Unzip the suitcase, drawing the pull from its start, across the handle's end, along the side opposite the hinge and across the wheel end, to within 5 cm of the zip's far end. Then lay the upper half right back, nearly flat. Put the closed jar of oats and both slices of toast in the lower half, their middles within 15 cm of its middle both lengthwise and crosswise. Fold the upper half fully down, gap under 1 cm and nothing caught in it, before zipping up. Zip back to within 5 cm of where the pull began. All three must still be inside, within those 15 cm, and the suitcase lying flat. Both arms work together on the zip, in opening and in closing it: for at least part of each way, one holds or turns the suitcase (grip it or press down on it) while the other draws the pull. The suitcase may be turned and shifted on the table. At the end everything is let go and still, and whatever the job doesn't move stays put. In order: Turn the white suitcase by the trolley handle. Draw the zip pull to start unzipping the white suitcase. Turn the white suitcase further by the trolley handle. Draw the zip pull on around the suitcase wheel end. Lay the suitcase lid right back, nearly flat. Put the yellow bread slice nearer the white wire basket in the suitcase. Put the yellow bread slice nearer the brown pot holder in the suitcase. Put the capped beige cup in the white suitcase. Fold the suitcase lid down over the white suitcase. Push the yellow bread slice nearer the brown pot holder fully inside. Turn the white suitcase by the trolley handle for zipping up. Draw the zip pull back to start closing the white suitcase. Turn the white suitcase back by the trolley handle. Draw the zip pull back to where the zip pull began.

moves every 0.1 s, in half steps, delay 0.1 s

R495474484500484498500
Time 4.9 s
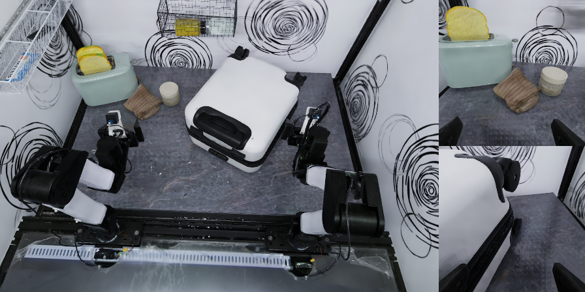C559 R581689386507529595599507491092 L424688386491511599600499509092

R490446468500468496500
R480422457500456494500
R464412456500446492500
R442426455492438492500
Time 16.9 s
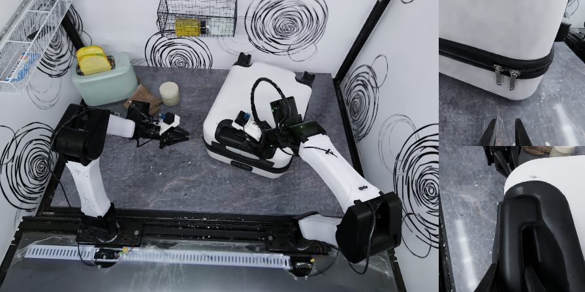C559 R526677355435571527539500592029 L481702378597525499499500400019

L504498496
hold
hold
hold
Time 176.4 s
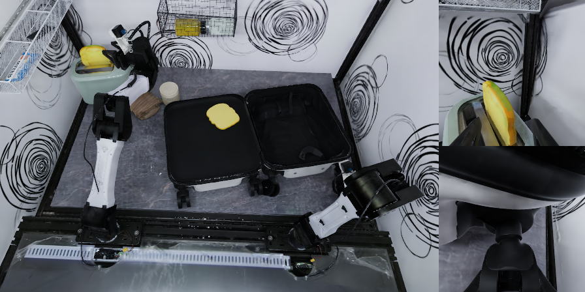C559 R621716348499546589591465519042 L403665453408496539539500592053

R486502499 L502550498494496500500
R488502499 L502546498494496500500
R488502499 L500542498494496500500
R488502499 L502538498494496500500
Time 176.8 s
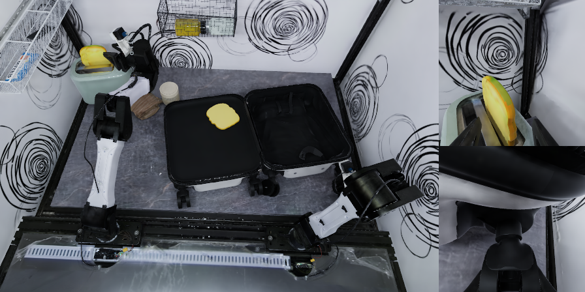C559 R621716348499546589591465519042 L403667453408496539539501592053

R486504497 L502536496494496500500
R486504497 L500536496492496500500
R486504497 L500538498492496500500
R486504499 L502532498494496500500
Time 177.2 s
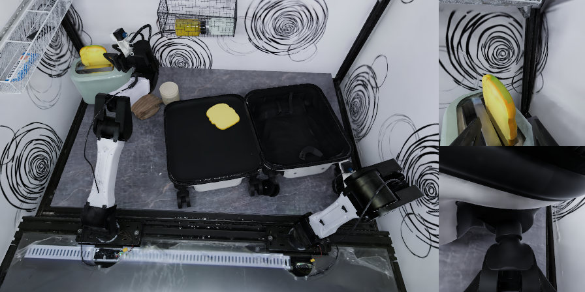C559 R621716348499546589591465519042 L403668453408496539539501592053

R486504499 L502522498494496500500
R486502499 L500508498
R488502499 L500496498
R488502499 L498494498
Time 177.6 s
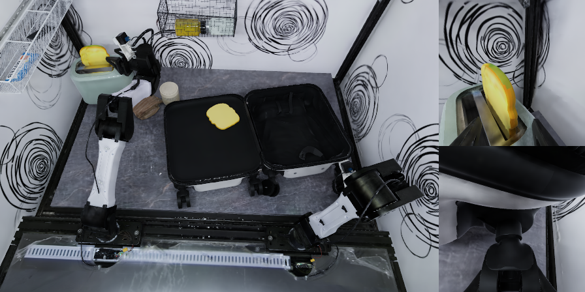C559 R621716348499546589591465519042 L403672453408497538538504592053

R486502499 L498494500
R486504497 L498494500
R486504497 L498492500
R488502499 L498492500
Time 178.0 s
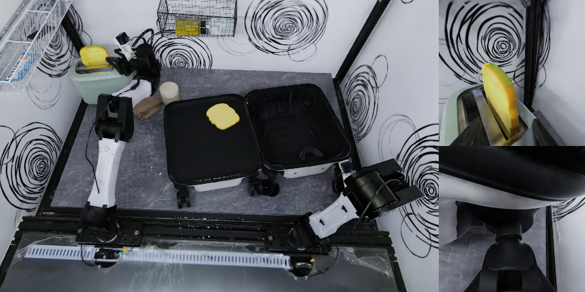C559 R621716348499546589591465519042 L403672453408497538538504592053

R486502499 L498492500
R486504499 L498492500
R486504499 L500492500
R488502499 L482490507504498500495
R488502499 L471490513504496500495
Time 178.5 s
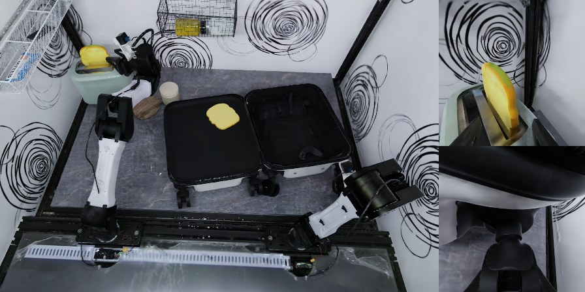C559 R621716348499546589591465519042 L403672453408498538538505592052

R486502499 L465492518504494500495
R486504497 L461510516500494502495
R486504497 L461524514494496502495
R488502499 L469528512492498502495
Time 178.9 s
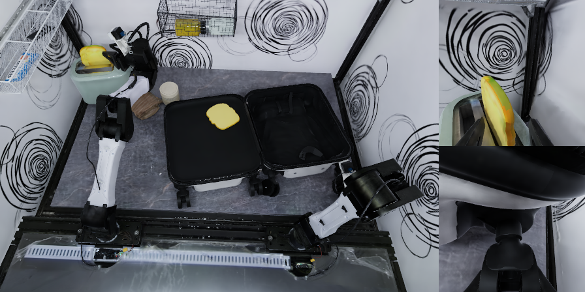C559 R621716348499546589591465519042 L400668455407496535536499593045

R486502499 L477520513494500502500
R486504499 L481512513496502502495
R486504497 L481510515
R488502499 L479514515
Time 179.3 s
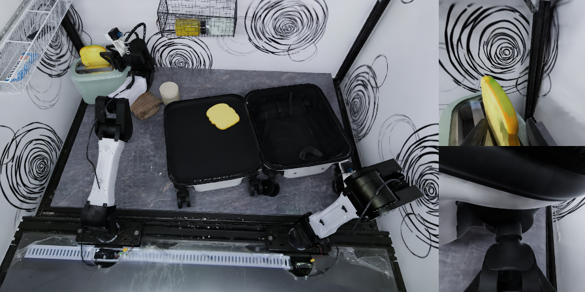C559 R621716348499546589591465519042 L397669455406496534534500594039

R488502499 L481514515
R486502499 L485516513
R486504497 L491518512
R486504497 L494518510
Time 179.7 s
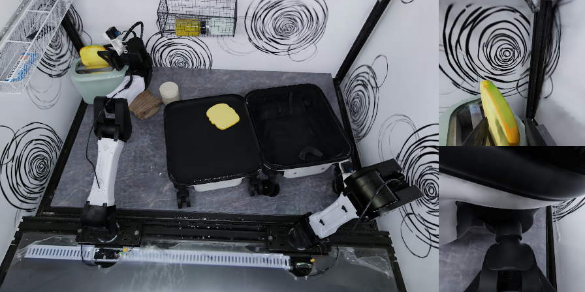C559 R621716348499546589591465519042 L395669456406496534533501594039

R486502499 L494516510
R486502499 L494516510
R488502499 L494514508
R488502499 L494510506
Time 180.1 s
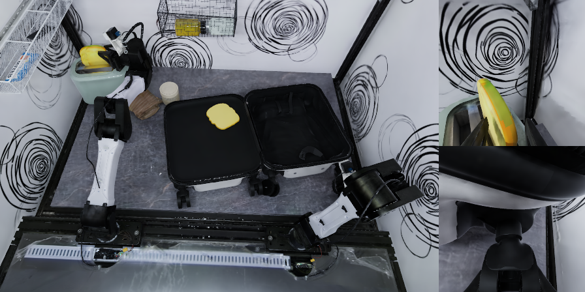C559 R621716348499546589591465519042 L394670457406496535535502594039

R486502499 L498502502
R486504497
R486502499
R488502499
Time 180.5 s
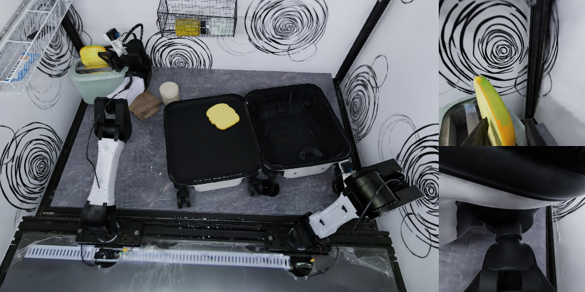C559 R621716348499546589591465519042 L394671457407496535535503594039

R488502499
R488502499
R486504497 L506498496500500500495
R486504497 L510498492500500500495
R486504499 L512498489500500500495
R488502499 L508498490500498500495
R488502499 L506498490496498500495
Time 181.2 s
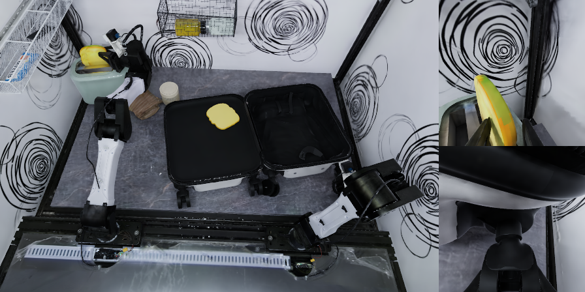C559 R621716348499546589592465519042 L394672457407496535535500594032

R486502499 L506496492494498500495
R486504497 L506496492494498500495
R486504497 L506496492494498500495
R488502499 L506496492494498500500
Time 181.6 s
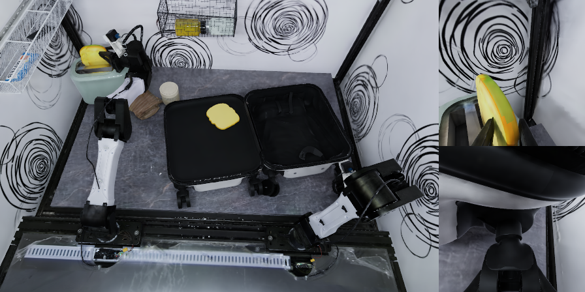C559 R621716348499546589592465519042 L394672457407496535535500593025

R488502499 L506496492
R488502499 L506498494
R486504497 L506496496
R486504497 L504496498
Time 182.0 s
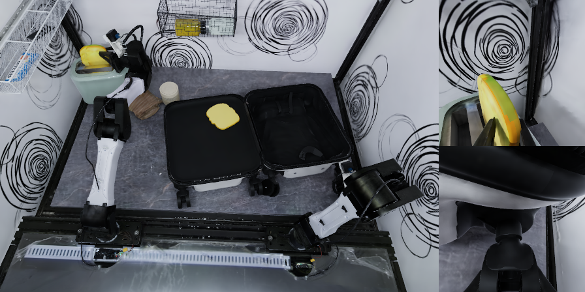C559 R621716348499546589592465519042 L394672456407496535535502594024

R486504497 L504498498
R486504499 L502498500500500500495
R486502499 L502496500500500500495
R488502499 L500498500502500500495
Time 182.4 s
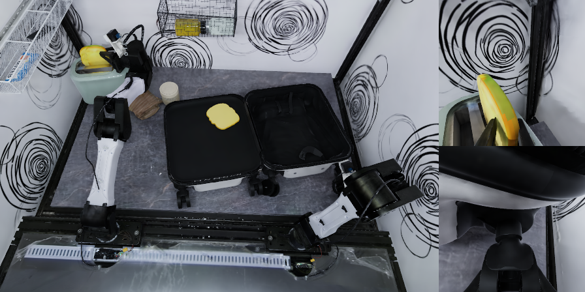C559 R621716348499546589592465519042 L395672456406497535535503594021

R488502499 L498498500502500500495
R488502499 L498498500502500500495
R486504497 L498498500502500500495
R486504497 L498498500502500500495
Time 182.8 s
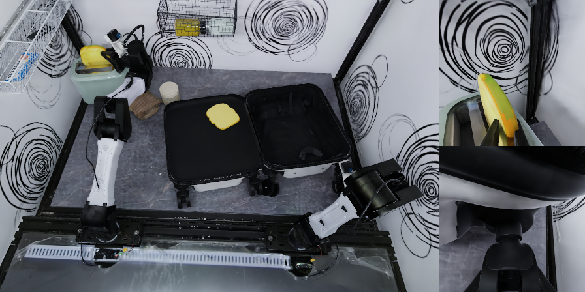C559 R621716348499546589592465519042 L395672456406497535535504594014

R486504497 L498498500502500500495
R486502499 L498496500502500500495
R488502499 L498498500502500500495
R488502499 L498496500502500500495
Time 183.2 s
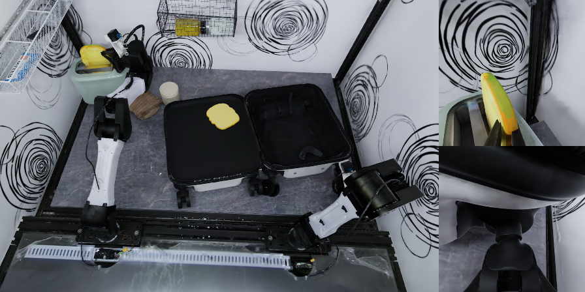C559 R621716348499546589592465519042 L395672456407497535535504594010

R488502499 L498498500502500500495
R486504497 L498498500502500500495
R486504497 L498498500502500500508
R486504497
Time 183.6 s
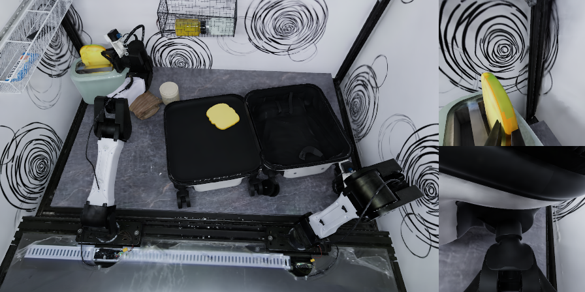C559 R621716348499546589592465519042 L395672456406497535535503594010

R486502499
R488502499
R488502499
R488502499
R486504497
R486504497
R486504499
R488502499
R488502499
R488502499
R486504497
R486504497 L500490498
R486504497 L500482498
R488502499 L500472496
R488502499 L500464496
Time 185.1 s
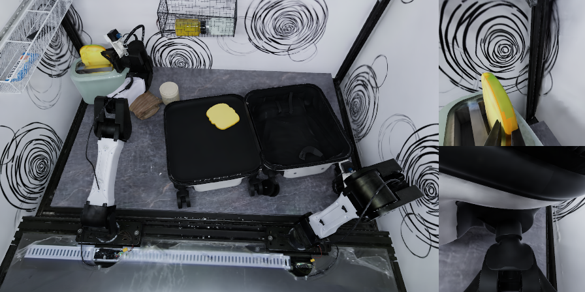C559 R621716348499546589592465519042 L395672456406496535535503594010

R486504499 L500464496
R486504497 L500464496
R488502499 L500464496
R488502499 L500464496
R488502499 L500466496
R486504497 L500466496
R486504499 L500466496506498498500
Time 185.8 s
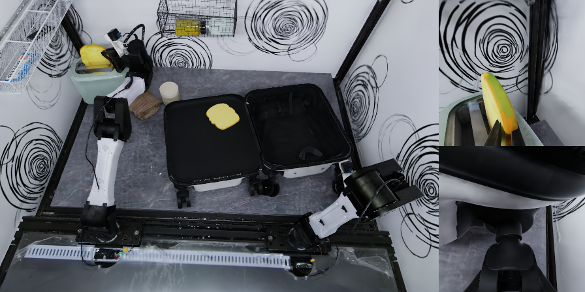C559 R621716348499546589592465519042 L395671456407497535535506593010

R486504499 L500468496508498498500
R488502499 L498468496510500498500
R488502499 L498470496510500500500
R488502499 L500470496512500499500
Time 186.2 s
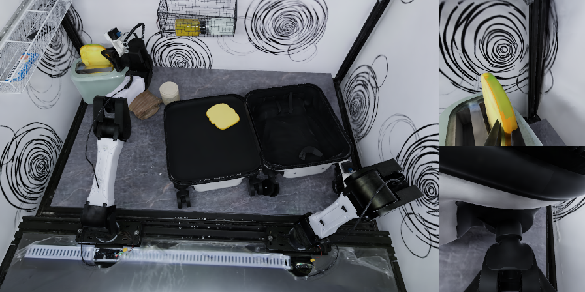C559 R621716348499546589592465519042 L395671456406498535535507593010

R486504499 L502478498510500500500
R488504499 L500488498506500500500
R488504497 L500496500
R488502499 L500504500
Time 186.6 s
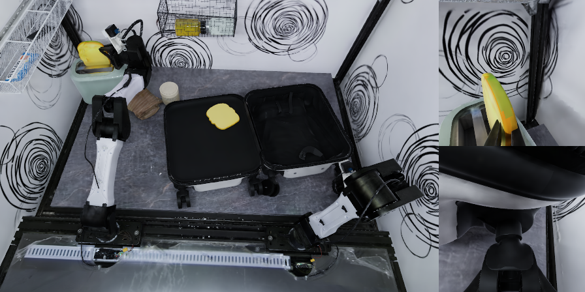C559 R621716348499546589592465519042 L395666455406497535535503594010

R486504499 L500514502
R486504497 L500520504
R486502499 L500524504
R488502499 L500528506494500500500
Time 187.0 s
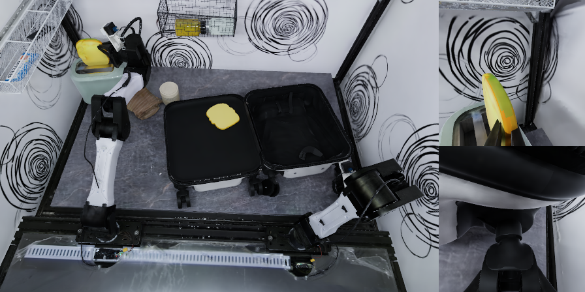C559 R621716348499546589592465519042 L395664455406496535535500594010

R488502499 L500530506494500500500
R488502499 L500528506494500500500
R486504497 L502530506492500500500
R486504499 L502530504494500500500
R488502499 L500516504494500500500
R488502499 L500506504494500500500
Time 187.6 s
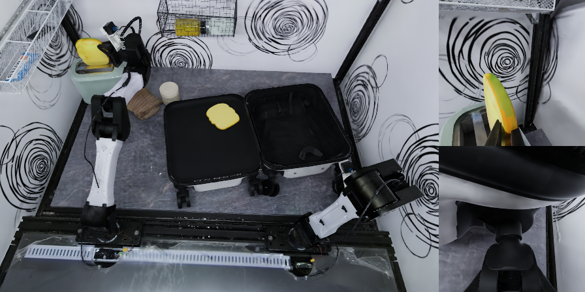C559 R621716348499546589592465519042 L395663455406496535535500594009

R488502499 L500490504494500500500
R486504497 L500478504
R488502499 L500468502
R488502499 L500462502
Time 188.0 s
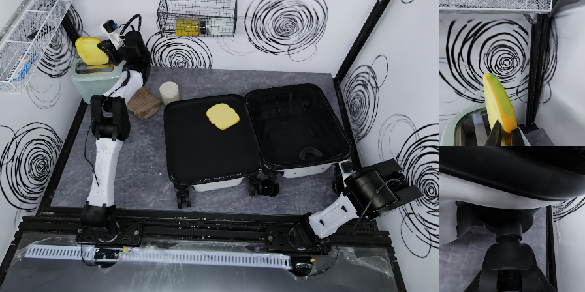C559 R621716348499546589592465519042 L395662455406497535535503594009

R488502499 L500462500
R486504497 L502464500
R486504497 L502484500
R486504499 L502504502494500500508
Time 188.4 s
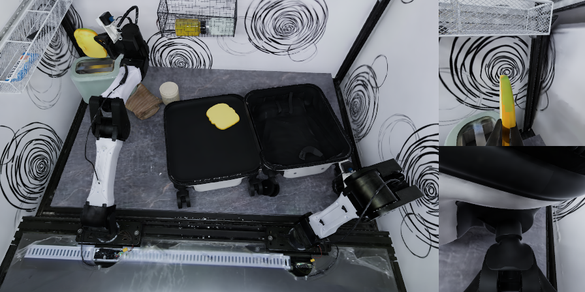C559 R621716348499546589592465519042 L395654455406496534534499594008

R488502499 L500514502492500500500
R488502499 L500512502492500500500
R488502499 L500510502494500500508
R488504499 L500508502
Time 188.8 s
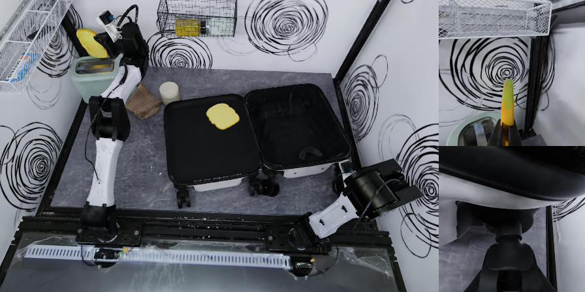C559 R621716348499546589592465519042 L395654455406496534534501594006

R488502499 L500506502
R488502499 L500506502500500500508
R486504497 L500506502
R486504497 L500506502
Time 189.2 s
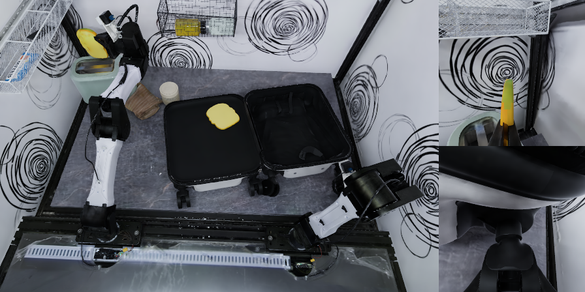C559 R621716348499546589592465519042 L395654455406497535534502594005

R486504499 L500506502
R488502499 L500506502
R488502499 L500506502
R488502499 L500506502
R486504497 L500506502
R486504497 L500506502
R486504499 L500506502
R488502499 L500508502
R488502499 L502508502
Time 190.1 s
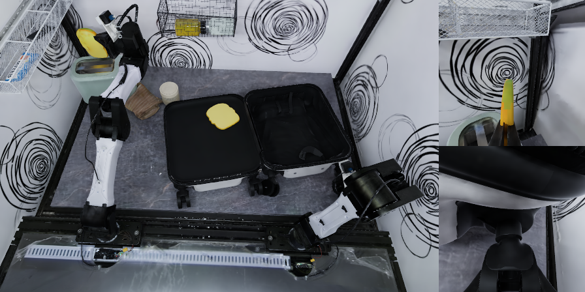C559 R621716348499546589592465519042 L395654455406497534534501594004

R488502499 L500508502
R488502499 L500508500
R488502499 L500504500
R488502499
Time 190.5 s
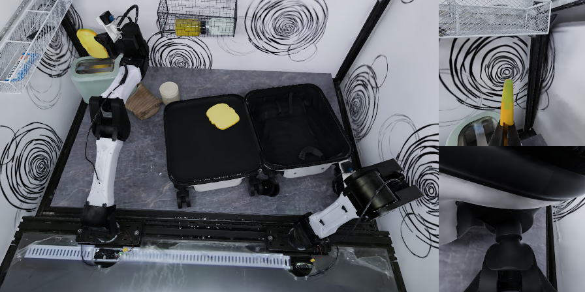C559 R621716348499546589592465519042 L395655455406496534534501594004

R488502499 L500504500
R488502499
R488504499 L500480494498500500506
R486504497 L501458486
R486504497 L505450470
R488504499 L508442452498502502506
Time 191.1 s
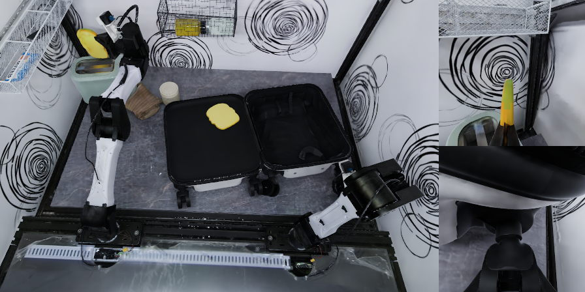C559 R621716348499546589592465519042 L395655455406497535535502594003

R488502499 L513436441494506506500
R488502499 L515434437492510510500
R488504499 L522438449491518518500
R488502499 L526438459489526525500
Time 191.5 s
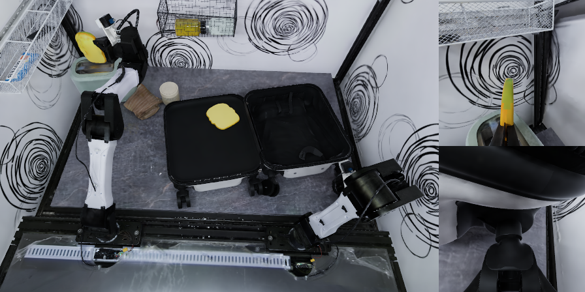C559 R621716348499546589592465519042 L396654448407497538537513592003

R488502499 L531432471489532531500
R486504497 L533428476490536533500
R486504497 L539424476492538534500
R486504497 L543424476492540536500
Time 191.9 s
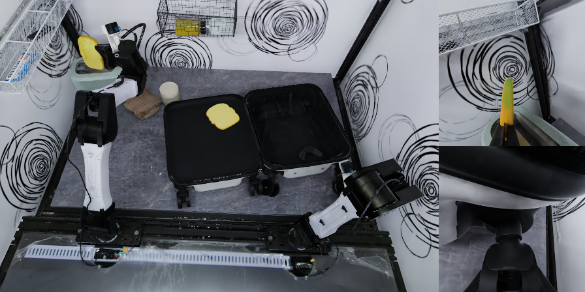C559 R621716348499546589592465519042 L398656444414492550546531583003

R488502499 L557428469492540536500
R488502499 L568436463492542536500
R488502499 L582444454490540535500
R488502499 L590448448490540533500
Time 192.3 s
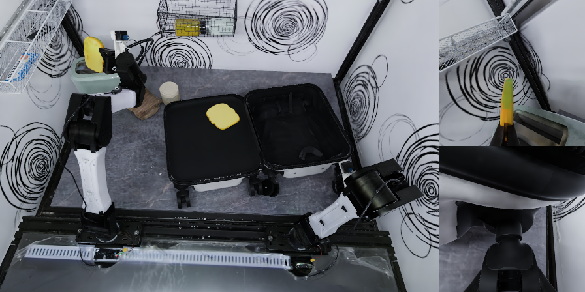C559 R621716348499546589592465519042 L405656439426488566553549569003

R488502499 L570444461497532524500
R488502499 L568446459499530520500
R488504499 L568454455499528520500
R488504499 L568464449497526520500
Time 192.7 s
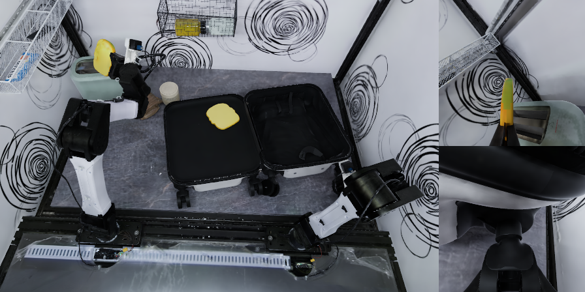C559 R621716348499546589592465519042 L415656433439487578556562555003

R486504497 L578464448497528520500
R486504497 L578464446497528518500
R488502499 L575466442497526518500
R488502499 L577468440497526518500
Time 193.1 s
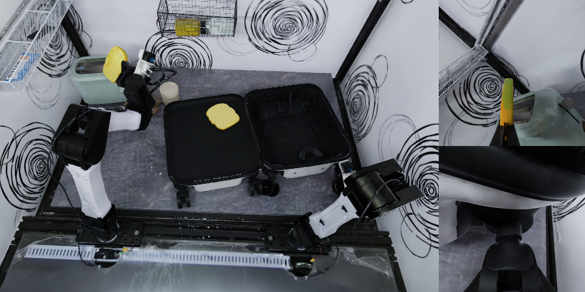C559 R621716348499546589592465519042 L426658426451489586556572541003

R488502499 L577472442497526518500
R488504499 L579476440495526518500
R488502499 L556472455501520512500
R488502499 L554474455499518512500
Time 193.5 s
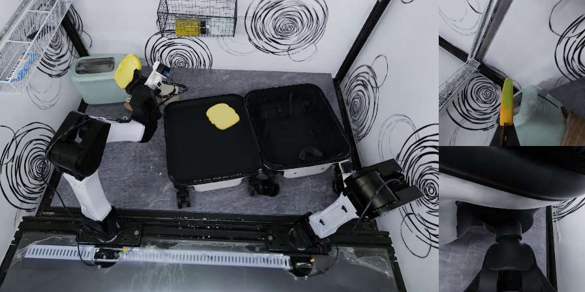C559 R621716348499546589592465519042 L439660418463491593553580529003

R488504497 L558480453497520514500
R488502499 L569488443493522516500
R486504499 L558484453497520512500
R486504497 L554484455497520514500
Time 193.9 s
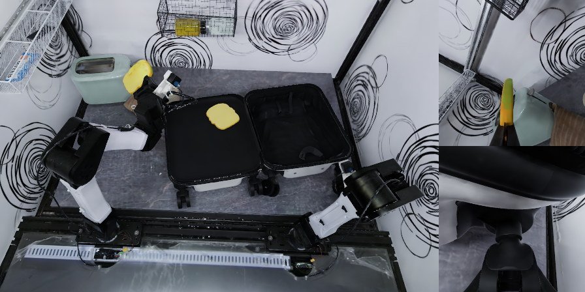C559 R621716348499546589592465519042 L448661411473493596549585520003

R488502499 L556490453495520516500
R488502499 L567496445491522518500
R488502499 L577496440491526520500
R488504499 L571496441491526520500
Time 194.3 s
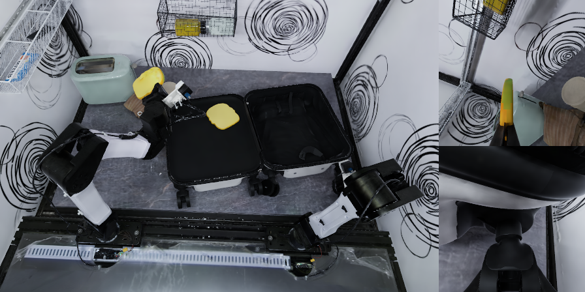C559 R621716348499546589592465519042 L458663405484497599543590510003

R488502499 L561498445491524520500
R488502499 L561502445491526522500
R488504497 L565504445489528523500
R486504497 L558502451491524520500
